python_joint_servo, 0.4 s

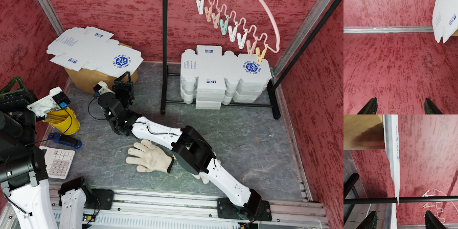R joints 62 145 124 20 69 -86, 426 175 230, 99 -12 0, 0 -1 100, 53. L joints 28 33 53 -20 6 90, 229 403 411, 93 37 1, 0 1 -100, 54. Camera -88 -23 853, 50 2 -86, 6 -100 1
right.servo_j([1.079, 2.539, 2.161, 0.350, 1.209, -1.505])
right.gripper.move(0.053)
left.servo_j([0.493, 0.578, 0.932, -0.345, 0.101, 1.573])
left.gripper.move(0.054)

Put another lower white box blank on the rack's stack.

right.servo_j([1.043, 2.580, 2.223, 0.322, 1.165, -1.508])
right.gripper.move(0.054)
